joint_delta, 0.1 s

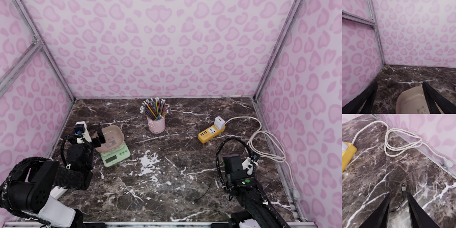R joints 11 47 20 -30 35 43, 214 -359 84, 53 -47 -70, -67 -74 -1, 35. L joints -6 90 15 77 -16 4, 382 316 185, 98 19 3, 19 -98 -5, 92. Camera -132 -66 886, 64 2 -76, 1 -100 -2

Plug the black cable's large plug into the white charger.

R477465469487456459499
